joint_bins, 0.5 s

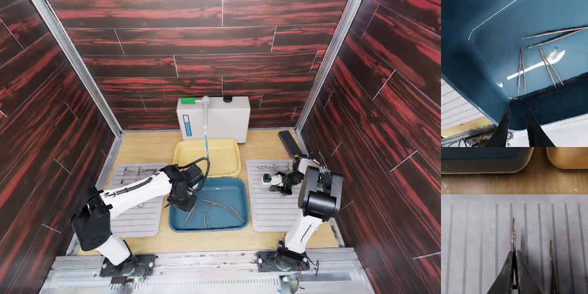R joints -20 106 64 -56 -31 -109, 297 -316 43, 6 52 -85, 100 -6 3, 7. L joints -49 95 71 -67 0 -23, 195 90 104, -1 1 -100, -43 -90 0, 24. Camera -125 -57 894, 63 -1 -77, -3 -100 0

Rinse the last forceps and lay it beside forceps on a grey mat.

127 133 124 136 128 127 0 126 130 130 128 127 126 65
